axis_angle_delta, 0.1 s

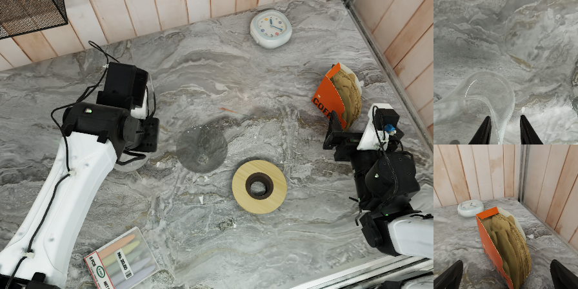R 355 -367 115, 93 -32 -17, -33 -95 -2, 93. L 462 75 96, 33 -6 -94, -37 -93 -7, 33. Camera 150 2 756, 34 -11 -93, -30 -95 0

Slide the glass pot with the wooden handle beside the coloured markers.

left position: 0.0 0.3 -0.7; rotation: 0.40 0.65 0.65 0.4; gripper: 3.3
